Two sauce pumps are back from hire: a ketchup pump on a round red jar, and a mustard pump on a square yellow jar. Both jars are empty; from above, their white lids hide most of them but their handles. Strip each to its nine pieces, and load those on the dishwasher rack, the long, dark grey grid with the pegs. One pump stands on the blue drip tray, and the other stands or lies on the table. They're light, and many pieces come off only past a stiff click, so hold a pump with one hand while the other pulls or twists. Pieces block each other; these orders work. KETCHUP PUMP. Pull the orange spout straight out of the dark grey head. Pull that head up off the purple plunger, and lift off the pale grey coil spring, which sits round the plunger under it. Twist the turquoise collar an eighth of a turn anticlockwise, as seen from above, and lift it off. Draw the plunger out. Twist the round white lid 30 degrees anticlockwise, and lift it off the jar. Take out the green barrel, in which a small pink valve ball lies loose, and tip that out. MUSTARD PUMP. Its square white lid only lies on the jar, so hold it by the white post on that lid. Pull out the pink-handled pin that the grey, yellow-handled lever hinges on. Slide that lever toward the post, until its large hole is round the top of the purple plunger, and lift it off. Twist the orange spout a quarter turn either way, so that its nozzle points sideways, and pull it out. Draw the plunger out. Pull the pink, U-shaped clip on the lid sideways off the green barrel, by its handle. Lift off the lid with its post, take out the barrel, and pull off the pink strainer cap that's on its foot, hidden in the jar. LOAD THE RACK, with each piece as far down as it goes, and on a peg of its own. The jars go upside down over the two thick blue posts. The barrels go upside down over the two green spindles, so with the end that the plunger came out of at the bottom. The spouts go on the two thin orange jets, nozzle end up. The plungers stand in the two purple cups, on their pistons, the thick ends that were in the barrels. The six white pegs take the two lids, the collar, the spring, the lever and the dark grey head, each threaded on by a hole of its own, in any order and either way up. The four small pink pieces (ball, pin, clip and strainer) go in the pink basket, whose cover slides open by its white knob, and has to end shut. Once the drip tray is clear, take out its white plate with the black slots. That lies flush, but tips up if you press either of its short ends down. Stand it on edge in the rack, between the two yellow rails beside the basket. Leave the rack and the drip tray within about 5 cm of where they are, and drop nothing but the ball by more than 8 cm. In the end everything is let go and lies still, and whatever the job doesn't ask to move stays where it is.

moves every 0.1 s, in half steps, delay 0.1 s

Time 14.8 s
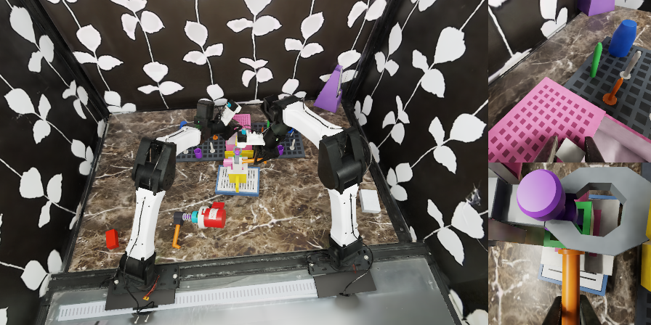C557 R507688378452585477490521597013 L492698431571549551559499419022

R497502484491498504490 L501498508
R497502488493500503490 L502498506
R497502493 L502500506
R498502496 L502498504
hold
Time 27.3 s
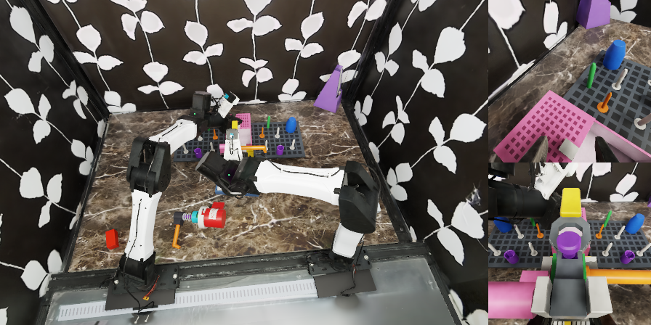C557 R490663371500550587600498501031 L491688430572548551558498419040

R503482503506504504490
R504494505
R503500503
hold
hold
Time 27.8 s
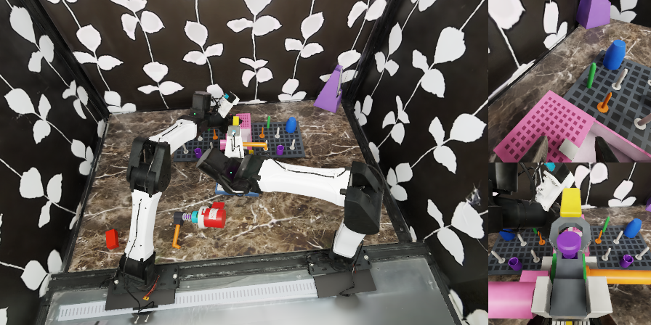C557 R491660371500547588600501500031 L491688430572548551558498419040

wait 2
R498504501
R498504501
R498504501
R497504499
R497504499
R500504500
hold
R500504500
R500504500
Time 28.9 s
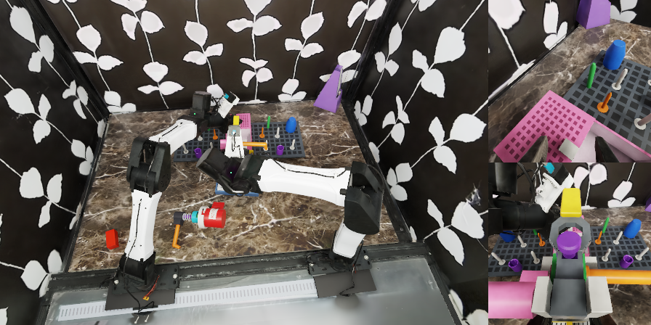C557 R491660372500547588600501499031 L491688430572548551558498419040

R500504500
R510508509503498503490 L493490483497502499494
R518510516509496505490 L486482467492506497494
R532512528516492511490 L474468446487508495500
R536498539521488517490 L468432431488510492500
R532486545526486524490 L465408424491512489500
R506474534520484522490 L480414443496510491500
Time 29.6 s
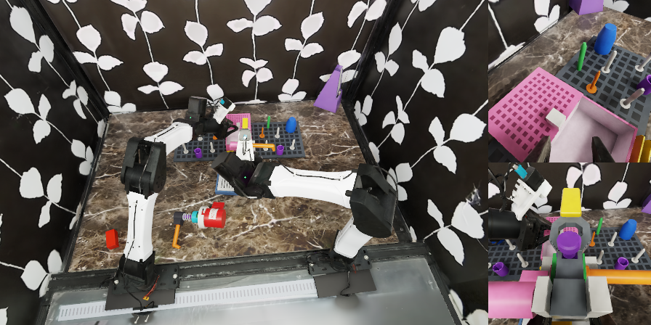C557 R499666375500542591600503499031 L487690422573552544556489418034

R497474534521482524490 L487426438492512491500
R498478536524478525490 L491442428483514492500
R511486536526476526490 L488446412476516491500
R505480531522480521490 L490448430483514492500
R488466523519480520490 L495436428483514492500
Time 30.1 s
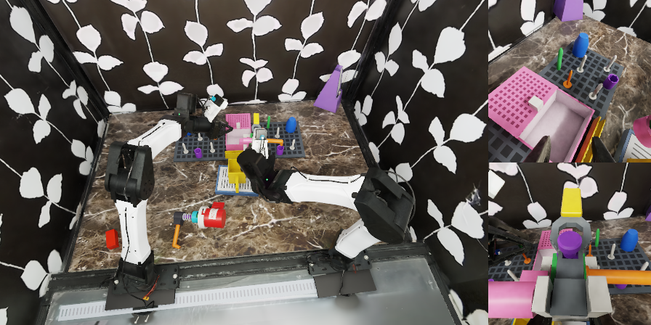C557 R506669382494532594599510503031 L483680413578551536551480416034

R477458517519480520490 L499434422481516491500
R482466514517480519490 L502430410476518489500
R487476510513482514490 L501438426481516491500
R485476506509484511490 L503434425480516489500
R478474501508484509490 L505430421477516488500
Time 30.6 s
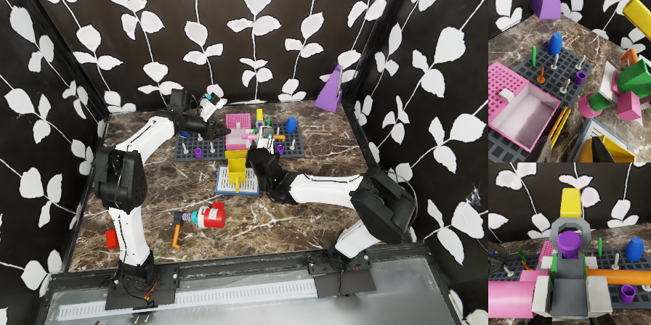C557 R509668386490525596598516506031 L483671401583550524544468416034

R478474499508486508490 L507418414477518486500
R480478498508486508490 L506420432484516489500
R481480497505488507490 L517418438486516488500
R484484498504488505490 L524426444486514488500
R488486498504492505490 L527432442484514489500
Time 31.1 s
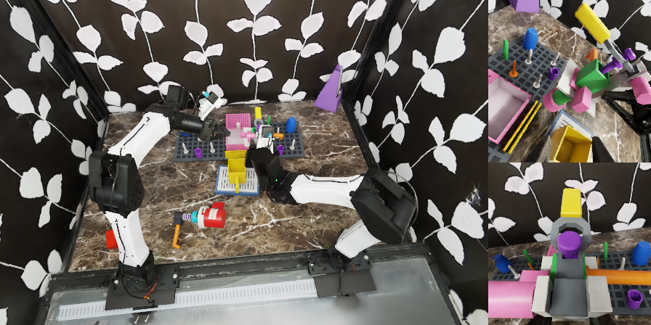C557 R508666386485522596598519511031 L483662391588547511535453419034

R493492499 L528434444485514491500
L530436448487514490500
L526442454490512491500
L520452461489510494500
L519456463491508493500
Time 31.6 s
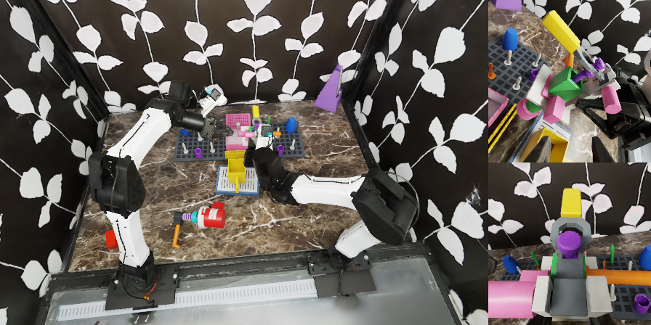C557 R506665386482520596597520514031 L487656386590544503529446421034

L519458468491508495500
L521464467491508495500
L521462467491508495500
L519468472493506494500
L513474475494506496500
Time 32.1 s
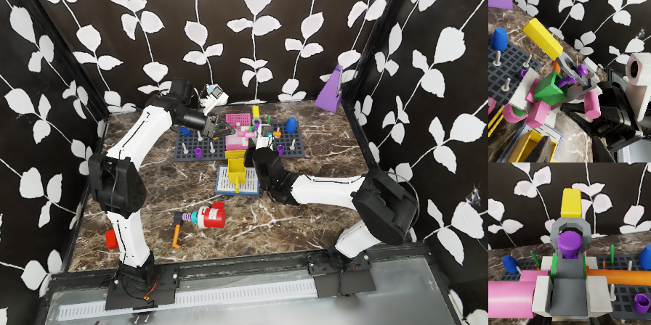C557 R506665386482520596597520514031 L489652384591542500527442423034

L510476478496506495500
L511476480497506497500
L509476481498504496500
L510478483
L508482483
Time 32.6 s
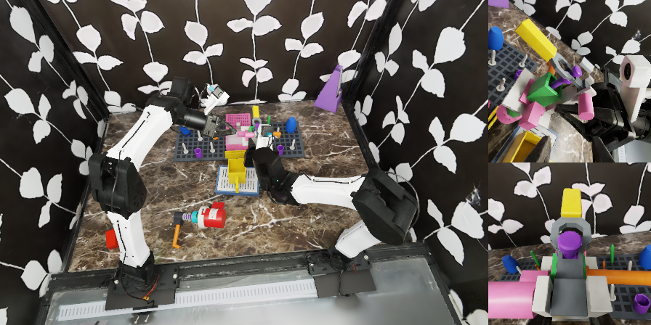C557 R506665386482520596597520514031 L490651383591541498525441424034

L505484487
L501486491
L498486494
L498488496
L499492498
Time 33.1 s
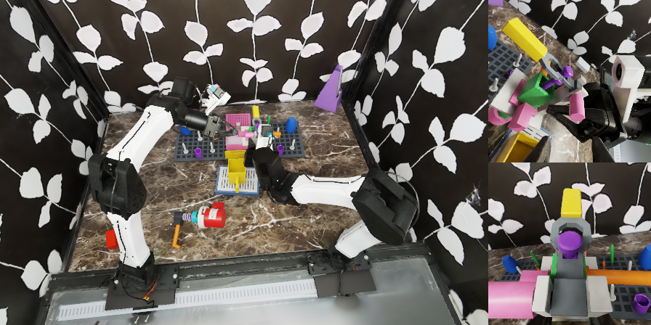C557 R506665386482520596597520514031 L491650381591541497524440424034

hold
hold
L499504503
L501504502
L499502503
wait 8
L501504502
L510508502
L520512500498502501500
L532518499
L539522500
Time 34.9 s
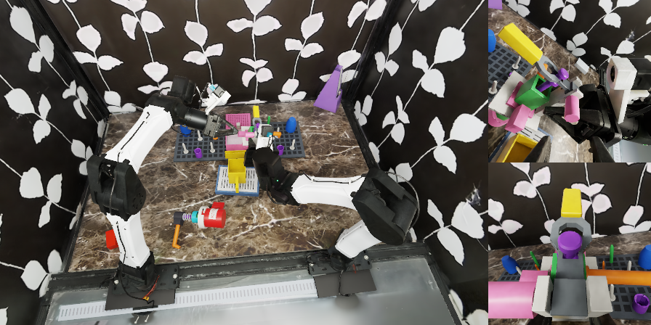C557 R506665386482520596597520514031 L492648381592540496523440423034

L538526503496502502500
L531534506
L519536509493498503500
L518540512493496505500
L518544512493496505500
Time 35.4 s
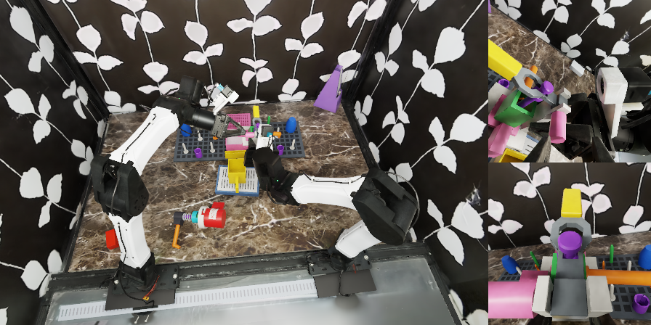C557 R506665386482520596597520514031 L497647379592538494520441422034

L522546510493498505500
L524546509493498505500
L520544511493496505500
L517544510494496507500
R496500500 L514542507494496507500
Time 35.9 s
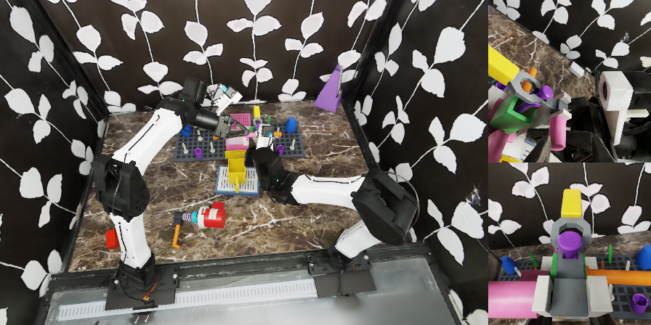C557 R507665386483520596597520513031 L500648380593537495520440422034

R495500498 L511540506494498507500
R493498499 L511540506494498507500
R496500500 L511540504494498507500
R496498500 L511540504494498507500
R494498501 L509538505493498505500
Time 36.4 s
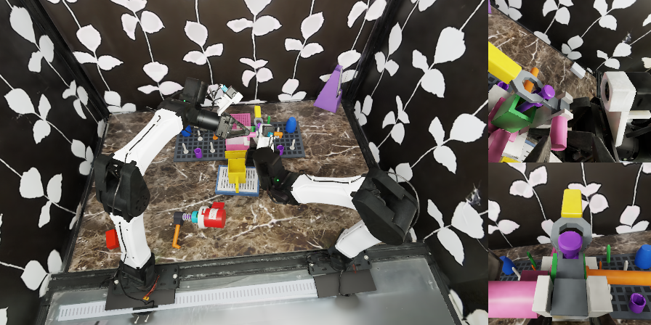C557 R508665386484521597597519512031 L500649380592538495521440423034

R493496499 L508530503493500505500
R494494501 L504518500
R496494500 L495498504
R498494501 L491486504
R498496501 L492484501
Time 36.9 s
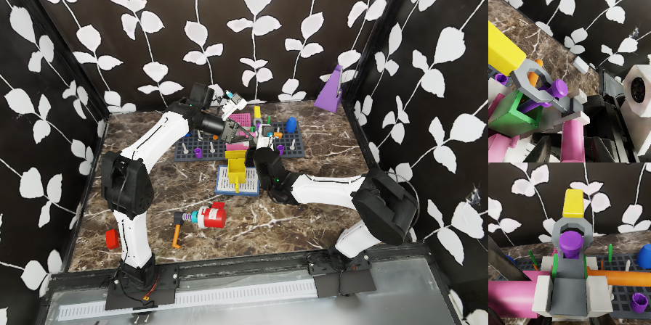C557 R507665386482521596597520514031 L503655380591541493522438425034

L494484501
L495484498
L495484498
L497484499
L497484499
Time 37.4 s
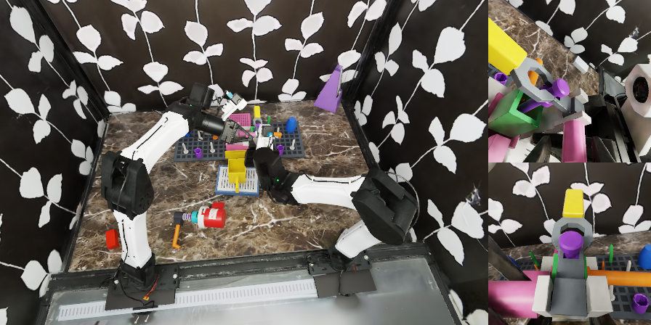C557 R507665386482520596597520514031 L502656380591541493523437425034

L497486499
L497488499
L497490499
L497492499
L500496500
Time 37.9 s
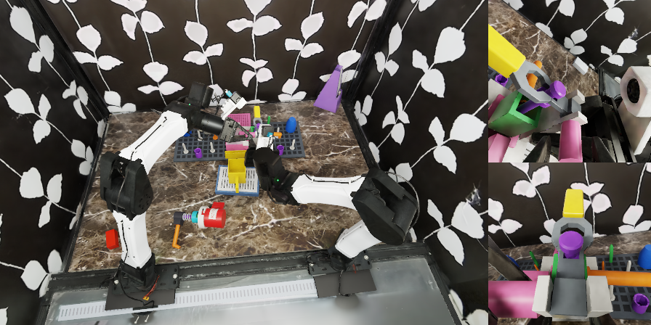C557 R507665386482520596597520514031 L502654380591541494522438425034

hold
hold
hold
hold
hold
L502500499500500500466
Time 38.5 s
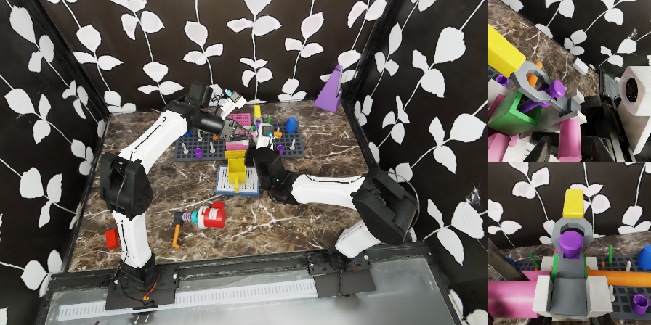C557 R507665386482520596597520513031 L502654380591541494522439424034

L502500499500500500466
L501500497500500500485
L501500497500500500485
L501500497500500500485
R503502501497502499490 L499500498
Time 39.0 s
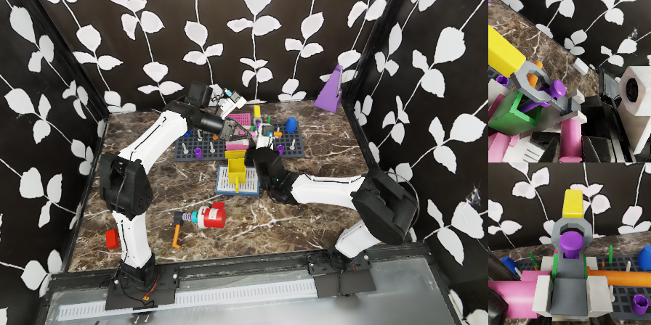C557 R507665386483520596597520513031 L502654380591541494522439424016

R505504502 L497500499
R512506503497506497490 L492498501
R519508505497508497490 L488498503500498500490
R527510508497512497490 L485496504
R534512507496514495490 L481496506500496500490
R538514508496516495490 L477496508
R543516510496518495490 L475494508498494501490
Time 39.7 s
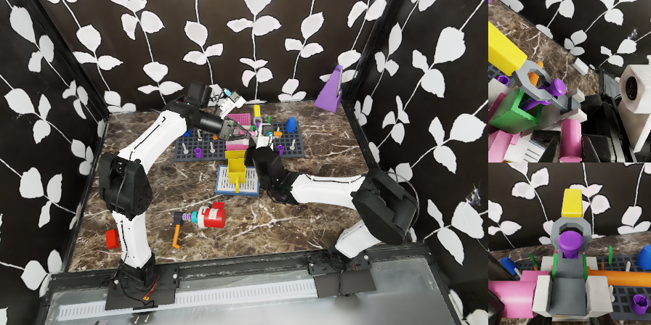C557 R507664386483520597597520513031 L501653380591540494522439424016

R543518510496518495490 L477496508
R540518507496516495490 L479498507
R537520504495512493490 L483500505
R531522502495508493490 L485502504
R532522499495506493490 L485504504
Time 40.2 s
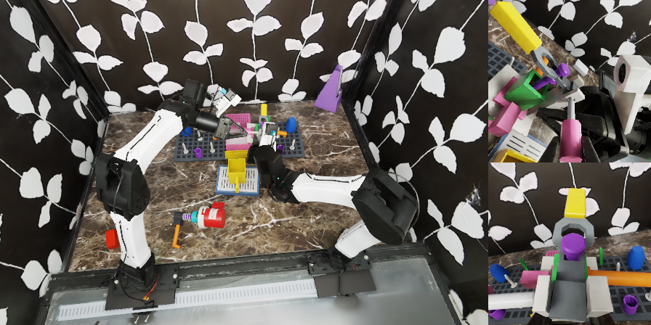C557 R511664388490520598598521506031 L498652381592540496523438425016

R530522498495504493490 L488504503
R527522497495504493490 L492504501
R524520494496502495490 L494504501
R521518493496502495490 L496502500
R519518494496502495490 L496502500
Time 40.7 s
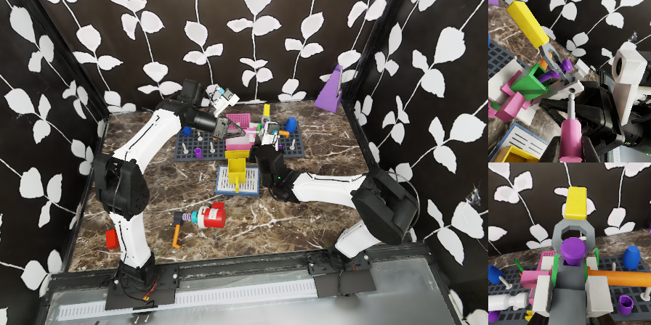C557 R512665389491520598598520505031 L497652381592540496524438425016

R519514494 L496502500
R515510496
R511504495
R506502498
R502504499
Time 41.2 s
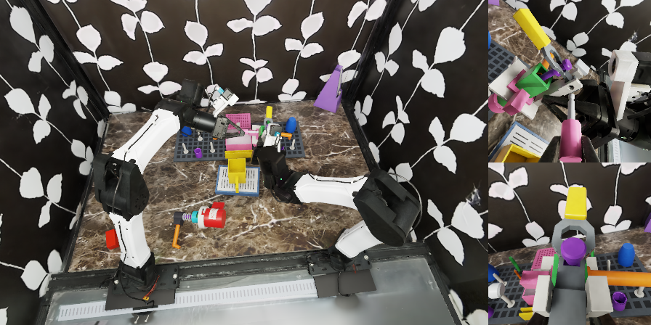C557 R515667388493521597598519503031 L497652381592540496524438425016

R500506500 L500504500
R500504500 L500504500
L500504500
L500504500
L500504500
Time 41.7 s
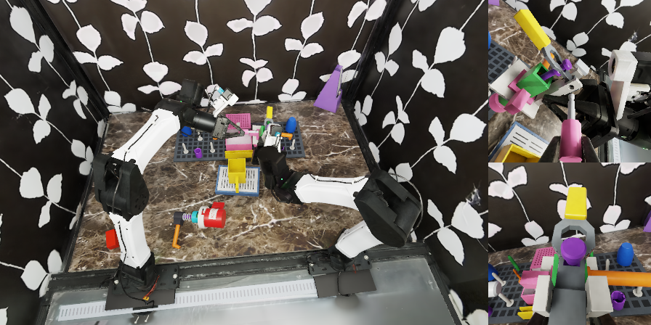C557 R515667388493522597598518503031 L497652381592540496524439425016

L500504500
L500504500
hold
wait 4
L491508504500494504490
L483514507499488507490
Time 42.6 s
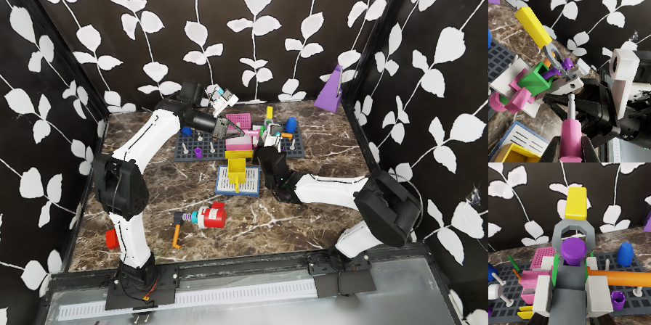C557 R515667388493522597598518503031 L496652381591541497525438425016

L464528518497474514490
L451534528498464520490
L445540539500456524490
L448542546500452526490
L461546556498450527490
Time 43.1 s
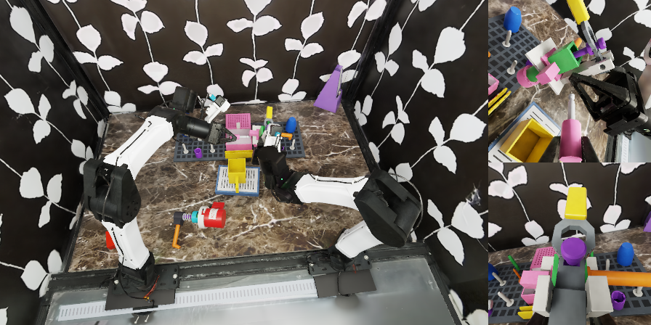C557 R515667388493522597598518503031 L489659382585551509543440433016

L471548565498448527490
L478548570498446527490
L483548571499446529490
L486550569499446529490
L491556569497448528490
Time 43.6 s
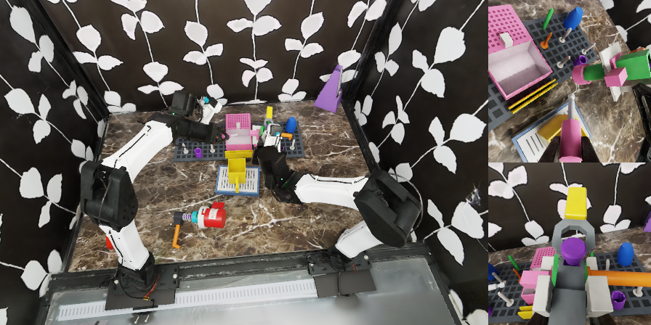C557 R515667388493522597598518503031 L482668390570565529569448450016

L490562574495446528490
L490568578495446528490
L501564584497446529490
L511554582498448527490
L514540568500458520490
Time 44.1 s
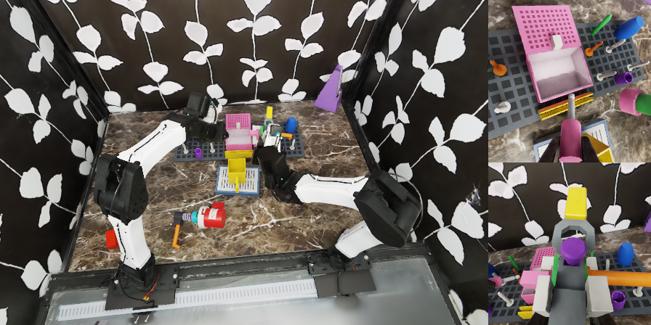C557 R515667388493522597598518503031 L481678402543578545590464476016

L510540554497464519490
L506540543495468518490
L509538542496470515490
L512540532495474513490
L510540524494478511490
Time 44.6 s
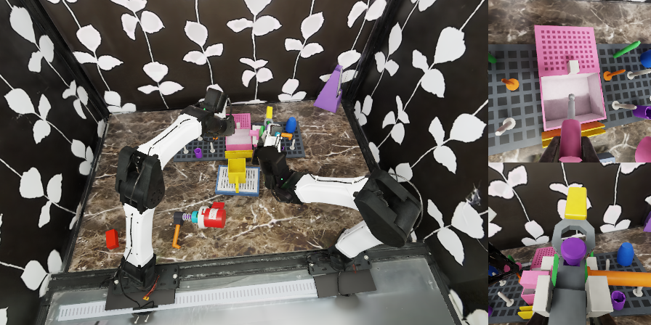C557 R515667388493522597598518503031 L484681411528581552596472491016

L509536520494482511490
L508534518496484511490
L508534518496484511490
L510536518495486509490
L512536517495486509490
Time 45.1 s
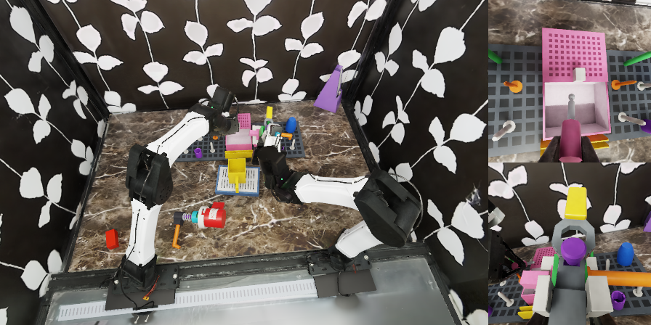C557 R515667388493522597598518503031 L485683414520583553597477500016

L509534511495490509490
L508532508496492506490
L506530504496494506490
L506528504498494505490
L507528506497496503490
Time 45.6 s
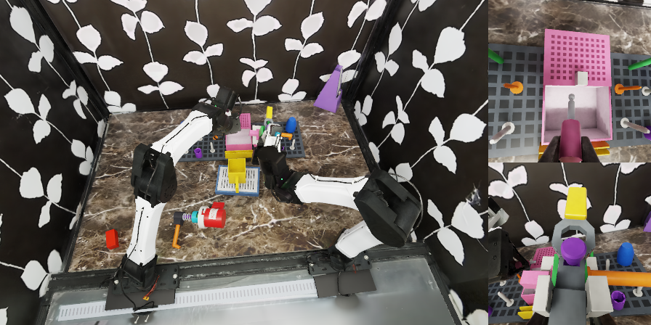C557 R515667388493522597598518503031 L485685416516584553598479504017

L509526505
L509524505
L505516502
L503504501
L499496503
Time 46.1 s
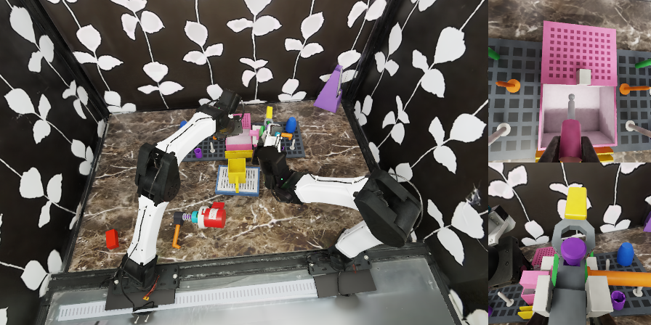C557 R515667388493522597598518503031 L486689416514585551598481505017

L499494503
L499496503
hold
hold
hold
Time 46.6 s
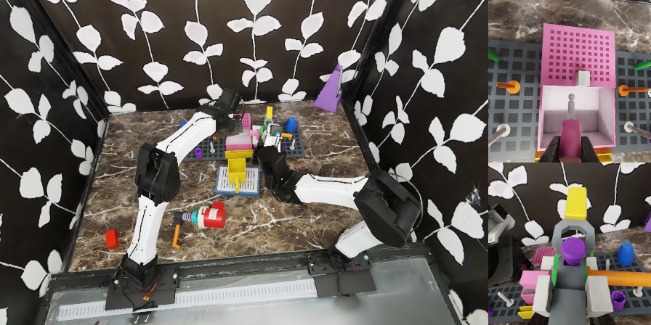C557 R515667388493522597598518503031 L486688416514584552598480506017

hold
L498506501494500501490
L498510501488500498490
L498530501484500498490
L497552493480500498490
L495554489482500499490
L492552492486500497490
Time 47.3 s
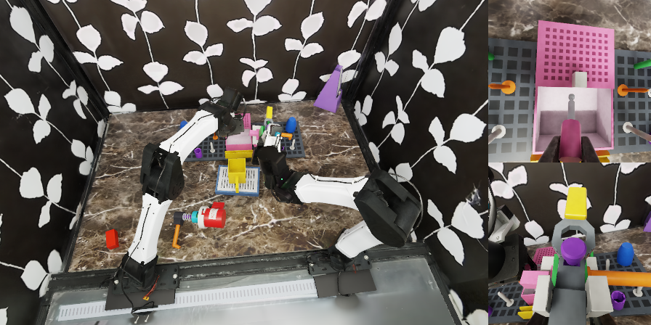C557 R515667388493522597598518503031 L488690417514587548598481506017

L494540496492500497490
L493538499495500498490
L495540498
L496536502
L497530503
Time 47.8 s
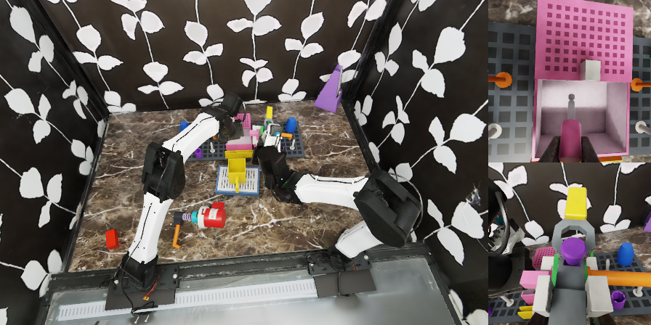C557 R515667388493522597598518503031 L487696416513589544598482507017

L497528503
L497528503
L496534502
L496528502
L496522502
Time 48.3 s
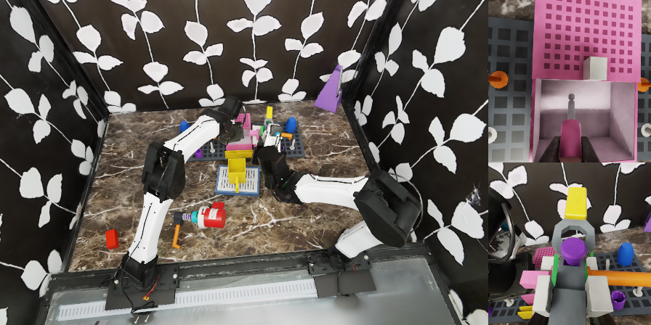C557 R515667388493522597598518503031 L487699416514588545598482507017

L496520502
L496520500
L496520500
L496520500
L496516500
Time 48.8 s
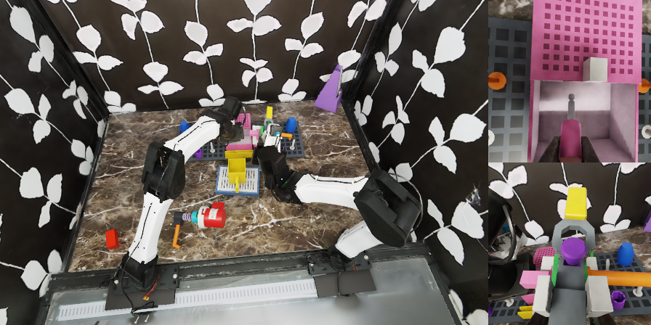C557 R515667388493522597598518503031 L487700416514588545598481507017

L496512502
L498506501
hold
hold
hold
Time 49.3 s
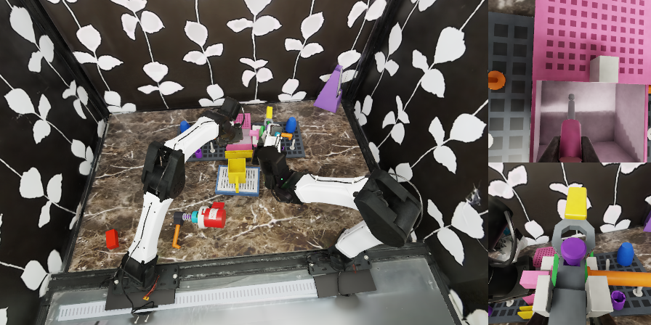C557 R515667388493522597598518503031 L486702416515589544598480507017

hold
L501500497500500500514
L499500498500500500512
L500500500500500500510
hold
L503496501
L503496501
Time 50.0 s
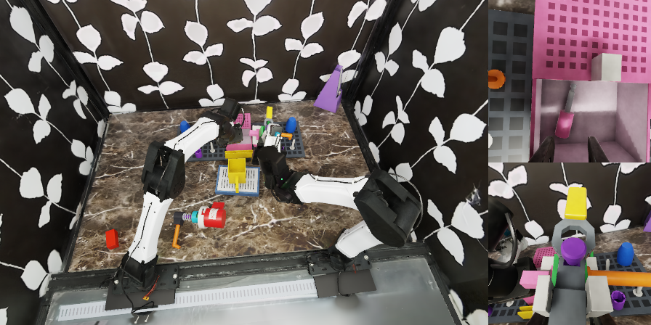C557 R515667388493522597598518503031 L486702416515589544598480507028

R496496495500492500490 L501496502
R492492491501486497490 L501496502
R485482480502472495490 L502482499
R479470472503460492490 L500470500
R475456467505452491490 L499440498
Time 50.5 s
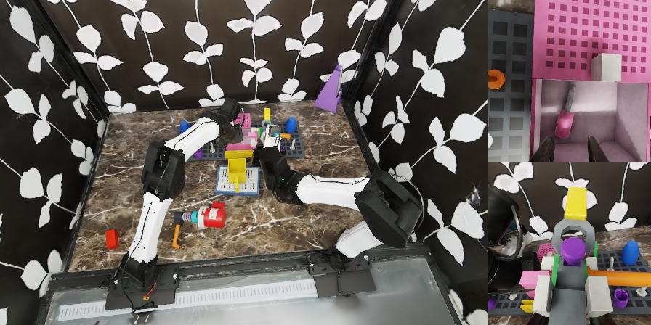C557 R514667387486523596598517510031 L486702416515589544598480507028

R469454463504446489490 L498416496
R474474470502458488490 L497432493
R473488468499458487490 L482444469500508500500
R472496466498456486490 L465456443501516502500
R478494468499460487490 L465452443503518501500
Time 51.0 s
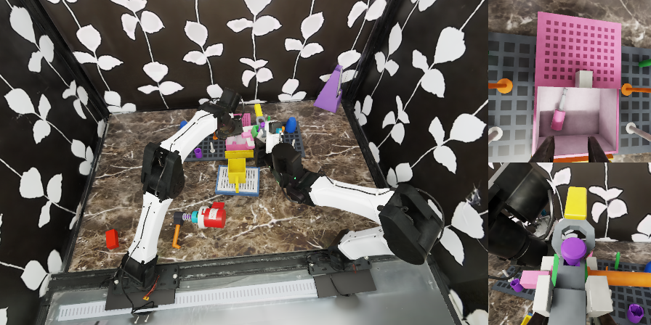C557 R510660383463521591593514534031 L486694415516588544598480506028

R479490466502460488490 L463418455517522495512
R477492466502460490490 L466408460527528491512
R476496465502460490490 L458422444527534493506
R481498471501468493490 L474434465524528494500
R479498467503466492490 L477436466525530493500
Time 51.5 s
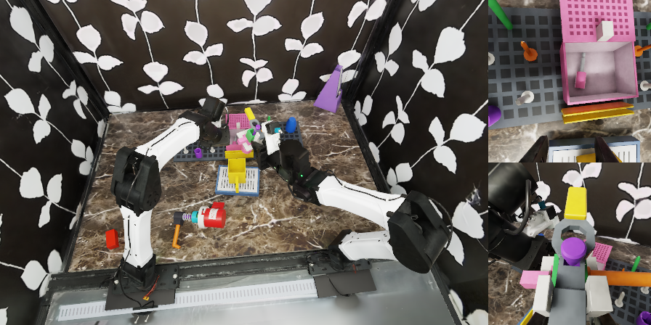C557 R507659380448524582586511551031 L477689403520588543598480496039

R479496467503464492490 L478438459527532493500
R481492465503462492490 L468444440524536494500
R476490460503456492490 L469428437527540493500
R473488457506452493490 L478418440533544490500
R474484459507456495490 L489432448529540492500
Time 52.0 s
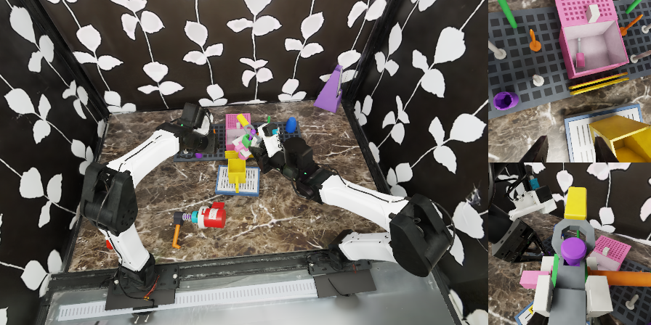C557 R505661377436528572576508565031 L470683392530584546595478478039

R471478458507454495490 L491436443527542493500
R468476457507450495490 L490440437528544494500
R473470464507456497490 L490450441524538494500
R471470462510454498490 L489444435525540493500
R469476459507450497490 L490442430525544493500
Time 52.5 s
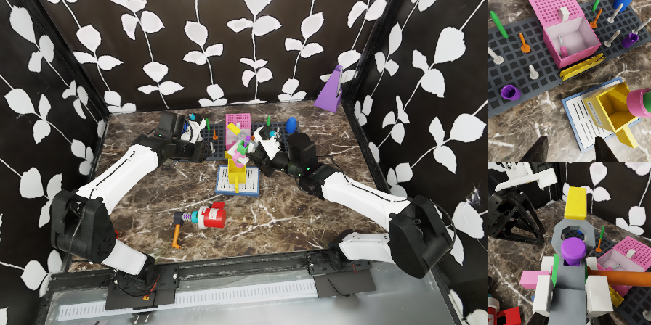C557 R502662371421531553557505582031 L464673379544575548586478454039

R471482462505456496490 L489452435522540495500
R472484460505454496490 L489450429522542495500
R471484458505450496490 L489454420522546495500
R475486463505456496490 L491466423516542497500
R476488458504452494490 L494462415518544497500
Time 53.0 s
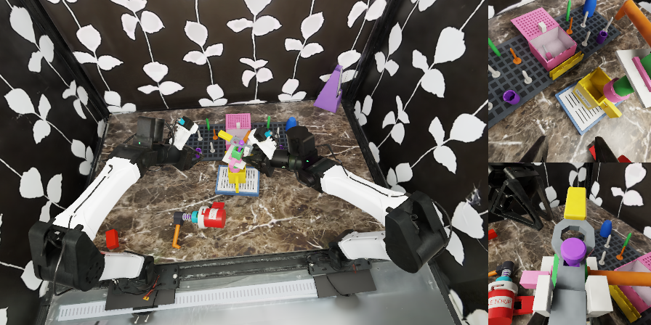C557 R498661367412533535537502593031 L460664369556567548575483436039

R475492452504448494490 L498458409520550496500
R479492457502454495490 L498468420515542496500
R479498452500452496490 L507462416517546495500
R480504448500448496490 L517462414517548495500
R485502454498456496490 L517466427515540494500
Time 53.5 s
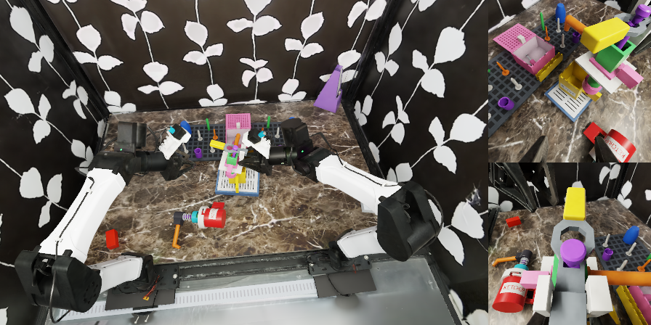C557 R494661364408536517518499598031 L458658359566562542561489421039

R487504454498456496490 L516460432517538493500
R488502453497458499490 L516456436517536493500
R487500455497460499490 L514454442517534493500
R489500455496462500490 L514456446517530493500
R490500452496462500490 L512462451514526492500
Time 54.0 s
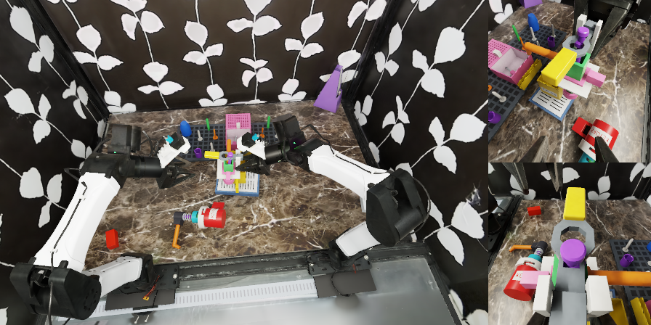C557 R491664360409541498496497600031 L459654349575559531542494409039

R491498454494462501490 L510466458512522493500
R489498450493462499490 L508468464510518493500
R490498447491464499490 L509468466510516493500
R493496449490468502490 L509470470508514492500
R495496448488470503490 L506474473508510492500
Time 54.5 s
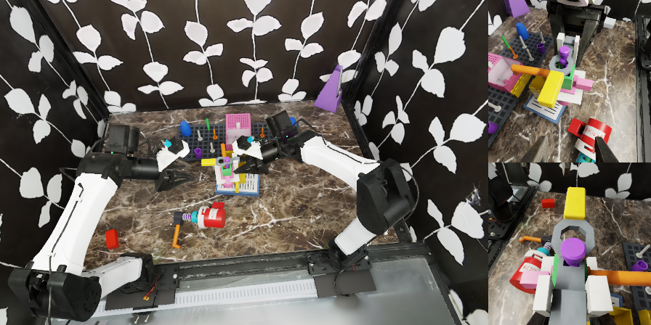C557 R489666359411545487483495598031 L460652345578557527534497406039

R494496450487470501490 L506474478506508493500
R494490455488474503490 L505476481506506493500
R497486458487478506490 L505478481506506493500
R502484460487482506490 L505478482506506493500
R501484462485484506490 L504480485505506496500
